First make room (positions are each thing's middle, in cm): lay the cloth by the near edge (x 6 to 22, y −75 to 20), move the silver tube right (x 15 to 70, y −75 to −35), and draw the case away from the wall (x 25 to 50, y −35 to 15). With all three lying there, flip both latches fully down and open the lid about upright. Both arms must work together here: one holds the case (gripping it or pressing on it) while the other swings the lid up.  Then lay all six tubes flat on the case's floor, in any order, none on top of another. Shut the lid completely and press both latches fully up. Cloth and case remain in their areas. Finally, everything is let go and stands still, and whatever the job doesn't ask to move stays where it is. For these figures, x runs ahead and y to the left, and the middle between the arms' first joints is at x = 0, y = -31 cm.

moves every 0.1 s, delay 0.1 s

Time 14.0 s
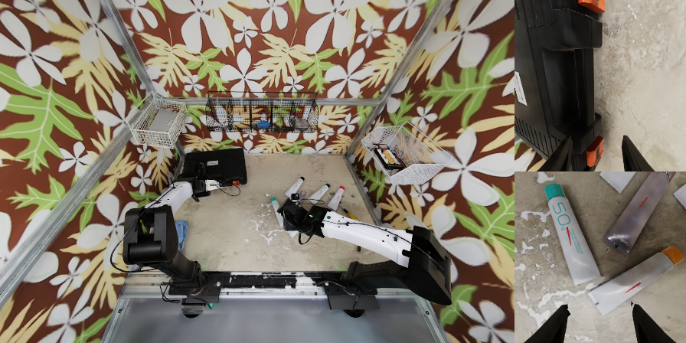C551 R542679319499590543600500503060 L437678367505585553513552416049

L509491513505503497500
L509492513505503497500
L508493511504502497500
L506495507503502498500
L503498503
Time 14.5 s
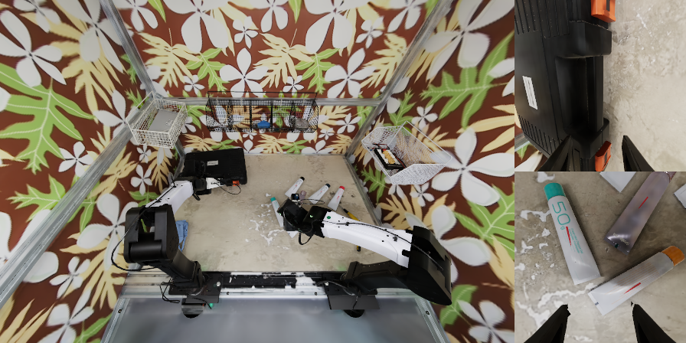C551 R542679319499590543600500503060 L438676370508582556512555417049

hold
hold
hold
hold
L500505507501499500500
L501510514502499501500
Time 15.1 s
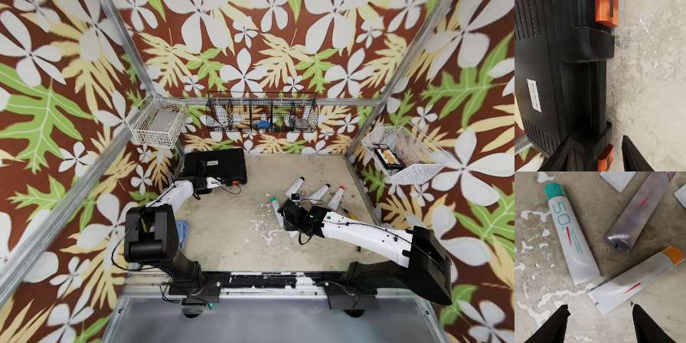C551 R542679319499590543600500503060 L439676370509582557511556418049

L502520521
L502527525
L501527525
L499525524502497501500
L498520520502497501500
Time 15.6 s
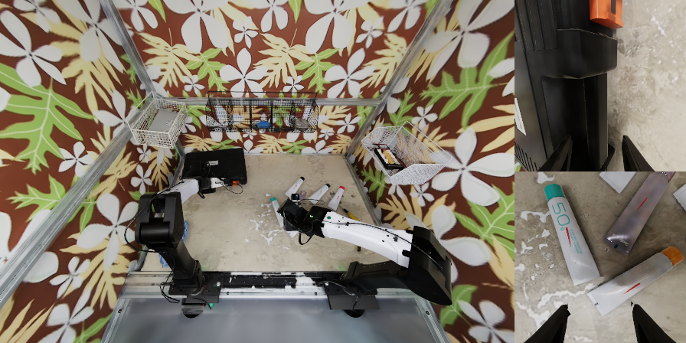C551 R543679319499590543600500503060 L441687377511582556510555417049

L498517519502496501500
L498514514502496501500
L498513511501497501500
L497510507500497501500
L496507506500497501500
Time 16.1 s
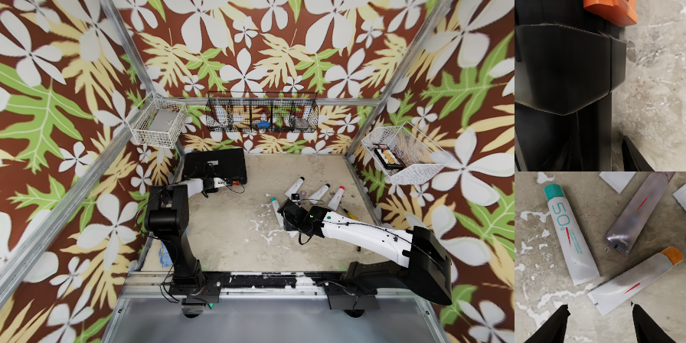C551 R543679319499590543600500503060 L442694383511582556510555417049

L496503506501497501500
L496499506502497501500
L496498505502497501500
L496497505502497501500
L496497505502497501500
L496497505502497501500
L495497505502497501500
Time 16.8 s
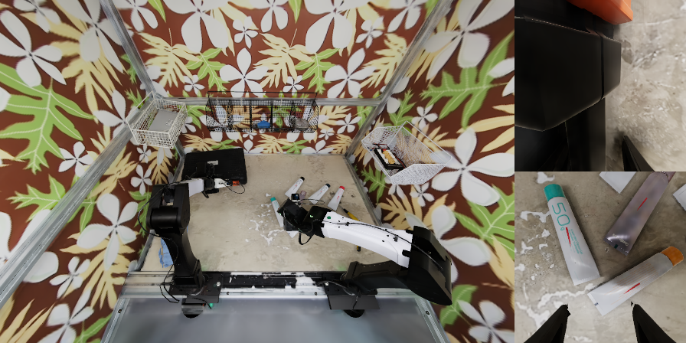C551 R543679319499590543600500503060 L442696383511583555510554416049

L495498505502497501500
L496498505502498501500
L498497505
L498497505
L498497505
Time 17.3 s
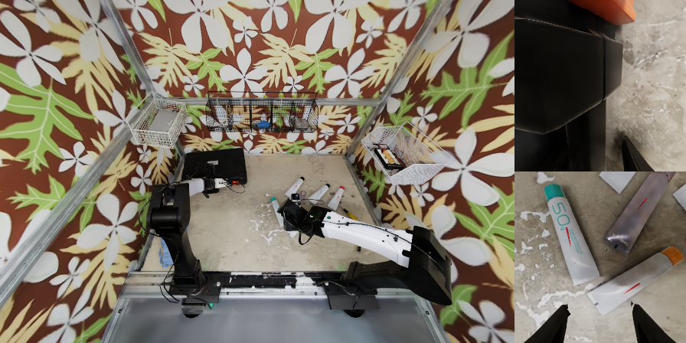C551 R543679319499590543600500503060 L442696383510583555511554416048

L499497505503500500460
L499497505503500500460
L500500500501500500472
L500498500501500500483
L500499500501500500483
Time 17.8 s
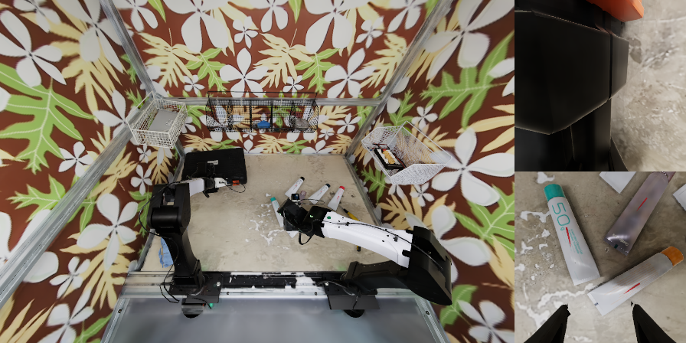C551 R543679319499590543600500503060 L442696384509582556512555417018

L499499500501500500483
L500498501
L500498501
L500490504504500500490
L501482508507500500490
L502472512510501500490
L503462516513501500490
L504452520517501500490
L505443524520501499490
L510436525522502499490
L515429526524504498490
L530431519523506497490
L545434513521510495490
L555435504521512495490
L560436499521514495490
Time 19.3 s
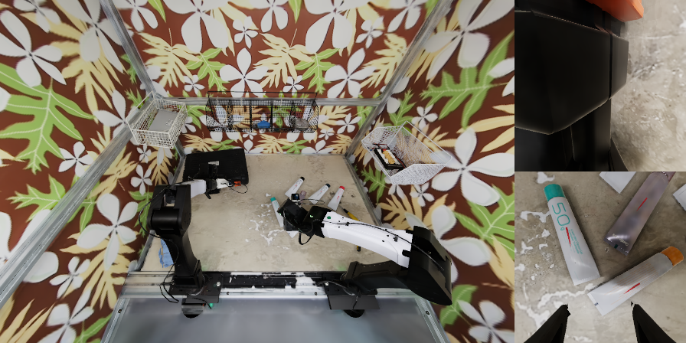C551 R543679319499590543600500503060 L445696381508582556513555417018

L560438491521516495490
L556440488521516495490
L548442485520515495490
L542445483520514495490
L534447481520511495490
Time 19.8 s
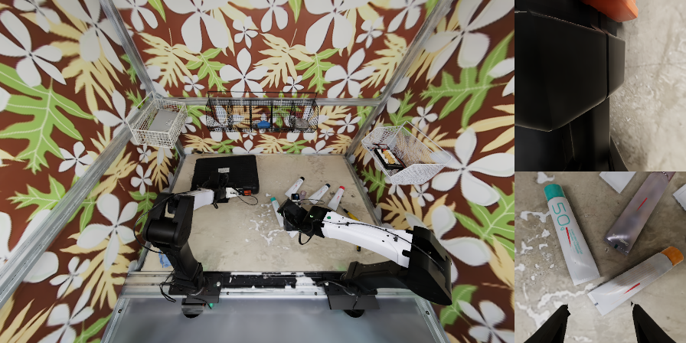C551 R543679319499590543600500503060 L461696367514583553504553416018

L529449480520509495490
L523447484522506495490
L519446489523503494490
L514448499523502494490
L512451509522500494490
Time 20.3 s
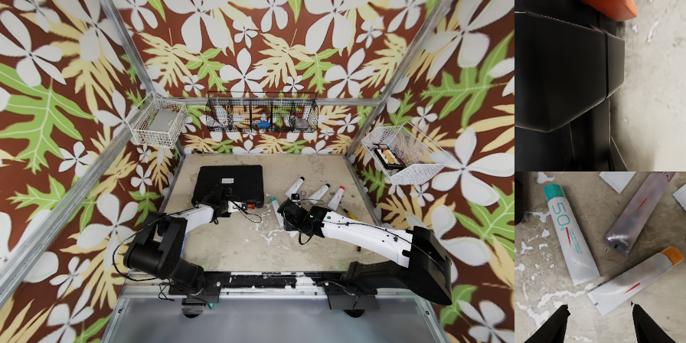C551 R543679319499590543600500503060 L466695348517584552499553415018

L510456517520500494490
L509461520518500495490
L507466520516500495490
L507470518514500496490
L506474515512500496490
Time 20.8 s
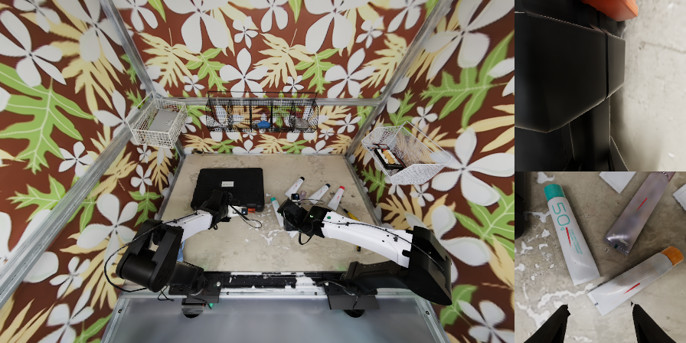C551 R543679319499590543600500503060 L466695344517583553498554416018

L505478512510500497490
L504482510509500497490
L504486507507500498490
L503490504505500498490
L502494502503499499490
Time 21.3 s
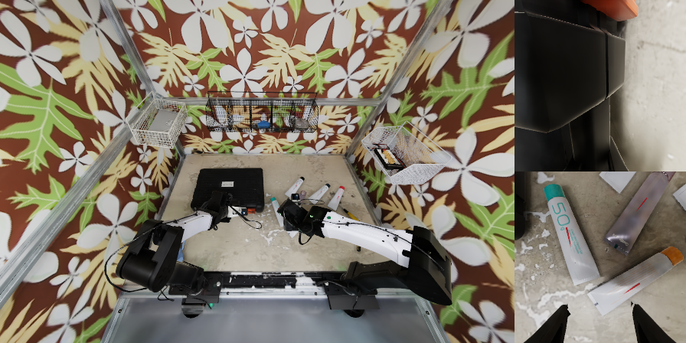C551 R543679319499590543600500503060 L466696344517583554498555416018

L502495501
L501497500502499499490
L501497500
L502497500
L501497500
L502497500
L502497500
L502497500
L502497500
L502497500
L500499498500500500528
L499502497499500500528
L497496489497500501523
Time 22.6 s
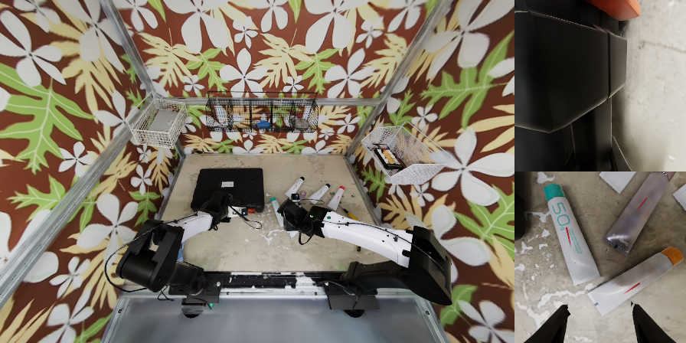C551 R543679319499590543600500503060 L466696344516582554499555417033

L495490483496500501500
L492477475496498501500
L488468468495496501500
L480473466494482497500
L473482468493469493500
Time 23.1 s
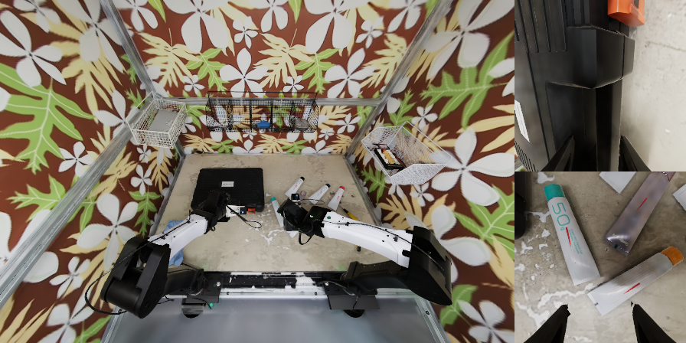C551 R543679319499590543600500503060 L465685342516579559503560420045

L468498470491458489500
L465508470490452487500
L464515470490449486500
L463517468490449487500
L465516469491451488500
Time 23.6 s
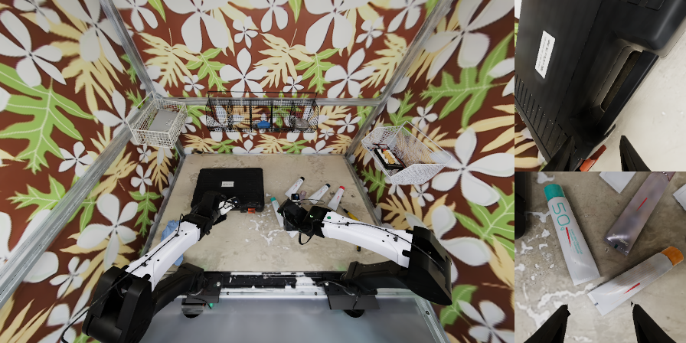C551 R543679319499590543600500503060 L455679338499577563550555434045

L467514470491454489500
L470512472492458490500
L472508475493461491500
L475506479495466492500
L476506482495469493500
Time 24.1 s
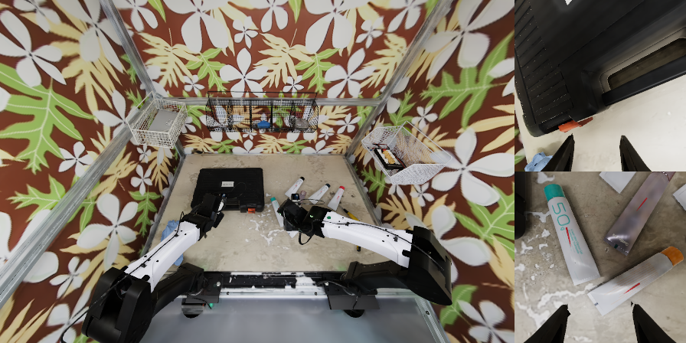C551 R543679319499590543600500503060 L447681333482581556585541467045

L477510483494473495500
L479512485494477496500
L482516486494482498500
L483517486494485499500
L486517486494490500500
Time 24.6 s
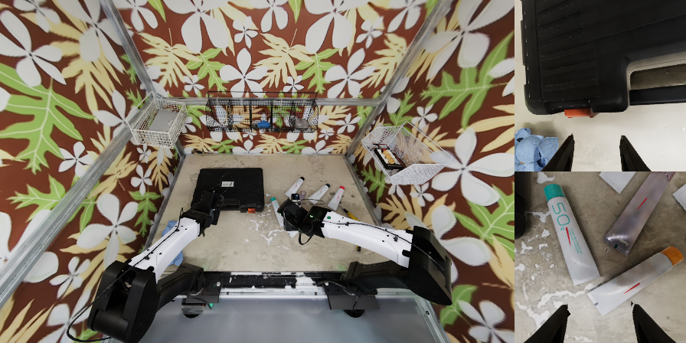C551 R543679319499590543600500503060 L441684332475583549594533494045

L488515485493493501500
L490513483493496502500
L492512482492498503500
L493511482492498503500
L493511482492499503500
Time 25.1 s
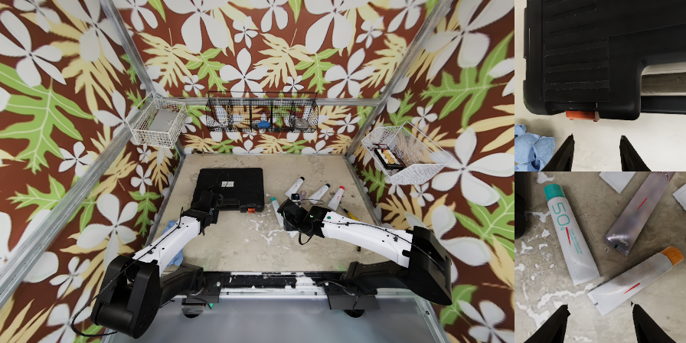C551 R543679319499590543600499503060 L439685332473583548595530500045

L493511482492499503500
L493511482492499503500
L493510483493499503500
L494507486494499503500
L496504491496499502500
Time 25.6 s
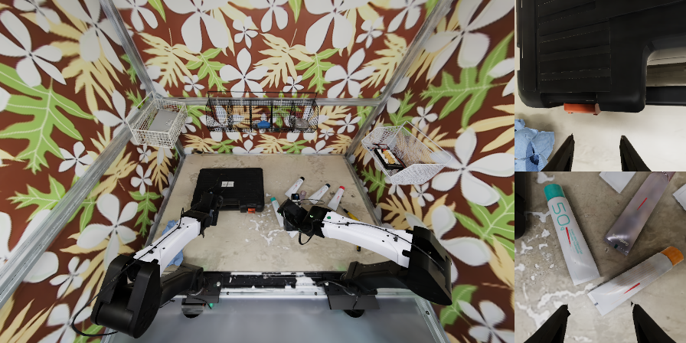C551 R543679319499590543600499503060 L439687329472585545595532500045

L498501496
hold
hold
L500499501
L500498502
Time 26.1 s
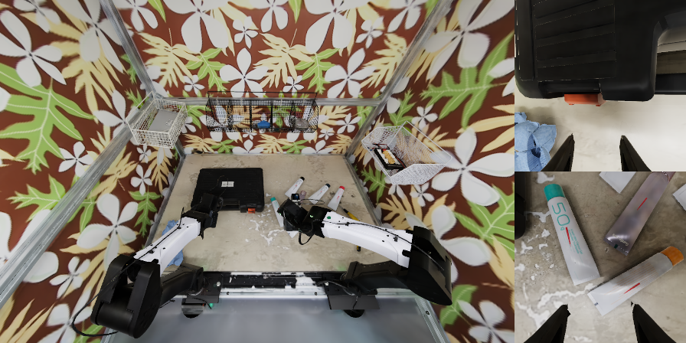C551 R543679319499590543600499503060 L437688327470586542594533500045

L500498502
L500499502
L501499502
L501499502
L501499502
L501499502
L501499502
L501499502
L501499501
L501499502
L501499501
L500501509503501500500
L499504516505502499500
L497511519505502500500
L496517517504502500500
L497519512501503500500
L498516510
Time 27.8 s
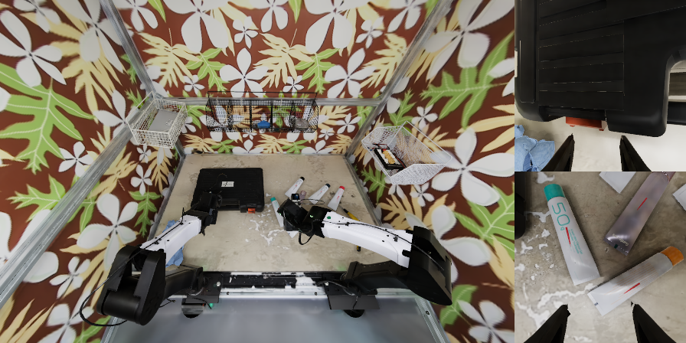C551 R543679319499590543600499503060 L436690333469584546594533502045

L500510510499503499500
L502507508499503499500
L502505507
L503502508
L503500507
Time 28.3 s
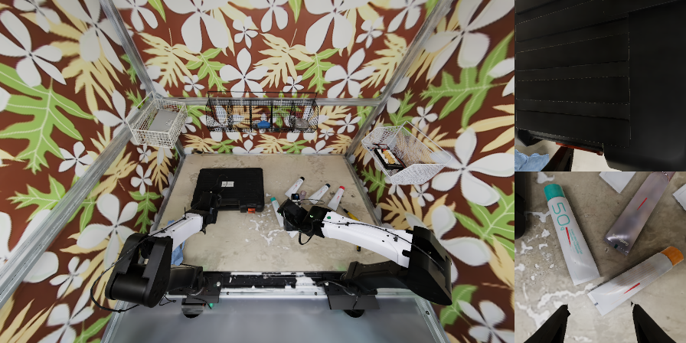C551 R543679319499590543600499503060 L435694335469584545594534501045

L503499505
L503499505
L503499505
L503499505
L503499505
L503498505
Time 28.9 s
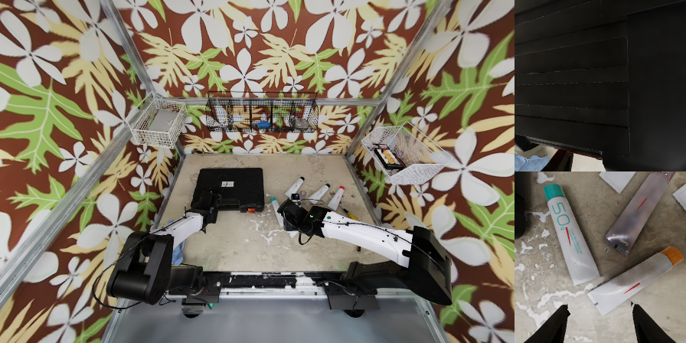C551 R543679319499590543600499503060 L435695335470584544594534500045

L502498505
L502497505
L502497505
L502497505502500500494
L501497505502500500494
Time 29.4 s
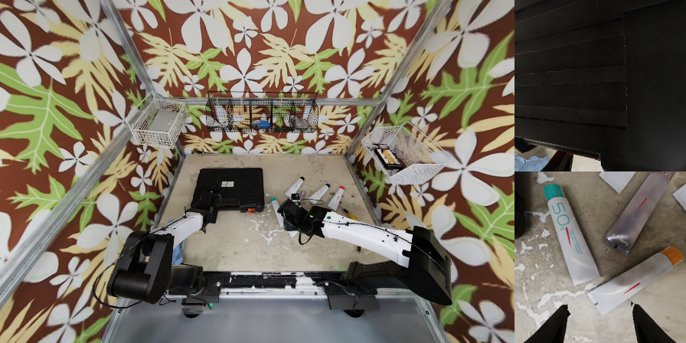C551 R543679319499590543600499503060 L435695335470585544594533499044

L501497505502500500489
L501497504502500500489
L501497504502500500489
L501498503502500500489
L501498503502500499489
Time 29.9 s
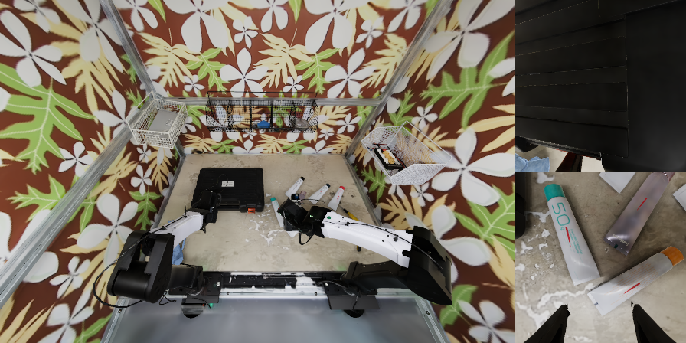C551 R543679319499590543600499503060 L435695336470585544594534499026

L501498502501500499489
L501498502501500500494
L501498503501500500494
L500498502501499500494
L500498502501499500504
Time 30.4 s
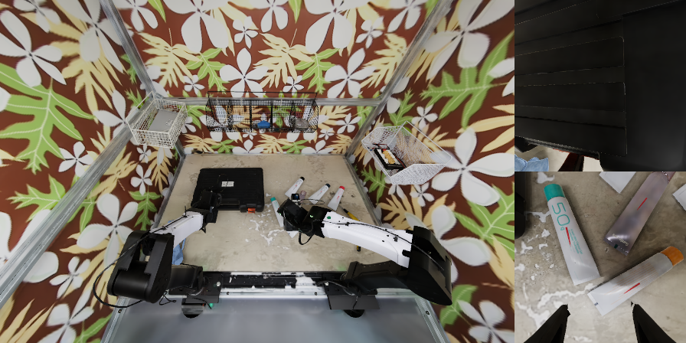C551 R543679319499590543600499503060 L435695336470585544594533499025

L500498502
L500498502
L500499502
L500499502
L500499502
L500499501
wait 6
L501494506510500500500
L501490512519499499500
L501488512528499499500
L501485512533499499500
L501482512536499499500
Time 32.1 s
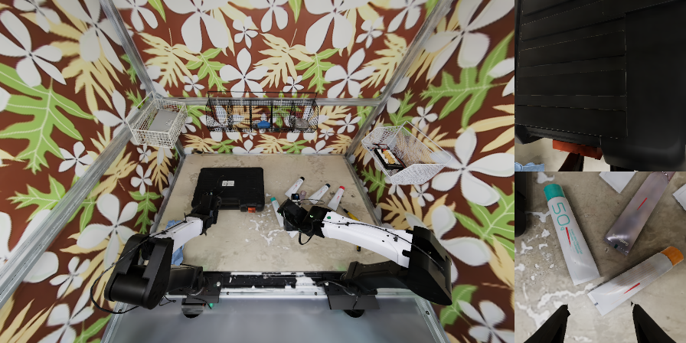C551 R543679319499590543600499503060 L436695336470579554594533503025

L502479512537499499500
L502477511538499499500
L501476510538499499500
L500482506531500500500
L499488501524500500500
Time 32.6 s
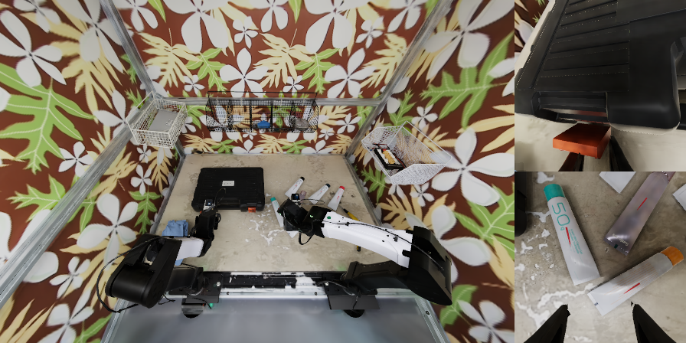C551 R543679319499590543600499503060 L436695336469556577594530515024

L498494497513501501500
L498499493505501501500
L498499493
L498500493
L498501492499501502522
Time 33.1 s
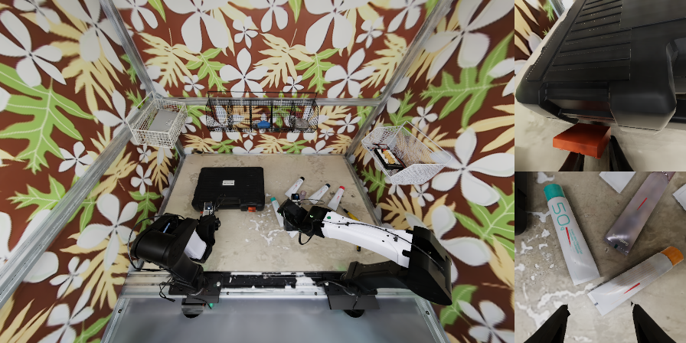C551 R543679319499590543600499503060 L436695336469547583594529519024

L498503491498502502522
L497511485492503503514
L497519478486504504500
R491502501501501500534 L497520472480506504500
R481503502501502500534 L497524466474508505500
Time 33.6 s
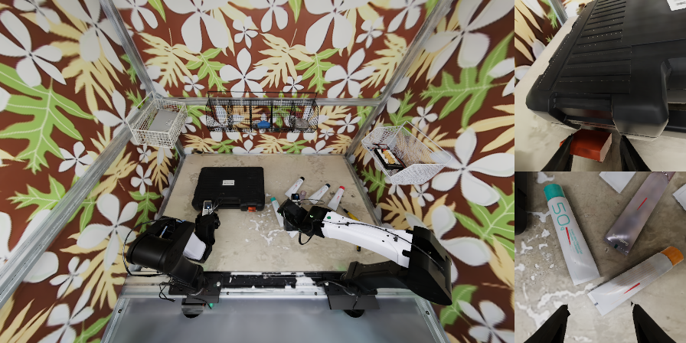C551 R542679319499590543600499503068 L436692338470543585594526520045

R457506506501503499518 L496527462470509506500
R438507512502505499500 L495535458466510507500
R428506516502505499500 L497540456464511504500
R431506516503506499500 L498541454463511501500
R439505515502507499500 L502535457468509492500
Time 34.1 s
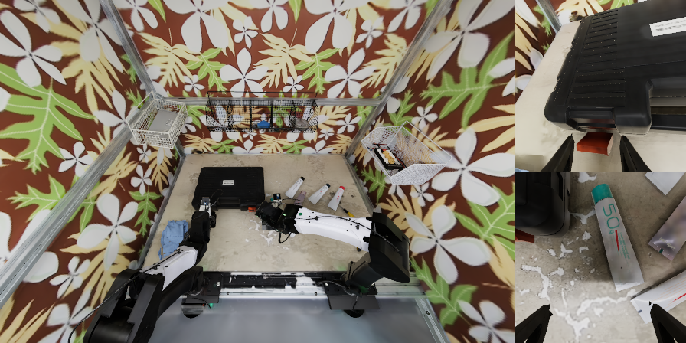C551 R521682321500590543600498504093 L437683336478548585596526511045

R445505514502506498500 L505529459474508484500
R455506511502506497500 L505526463478506480500
R462507510502505497500 L507524467482505479500
R471508508501504497500 L508522477484505483494
R475508508500504497500 L508521485487504487494
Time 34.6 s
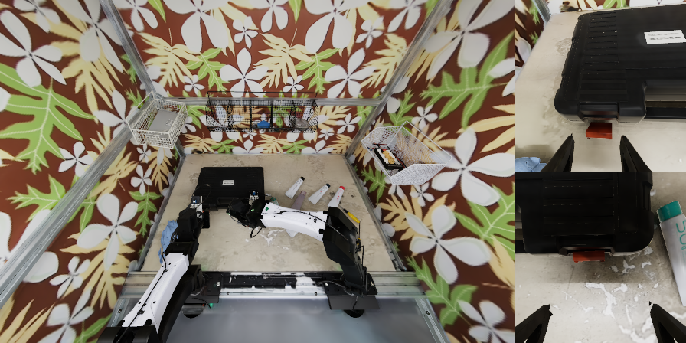C551 R497683327499589546600501500093 L435677333490555583599509506044

R483511508499503498500 L506524490487504493489
R489515508498502498500 L504528492487503496489
R498517505498502497500 L503531490487502498489
R500516505497502497500 L501529488488501499489
R500513503498501498500 L501526486489501499489
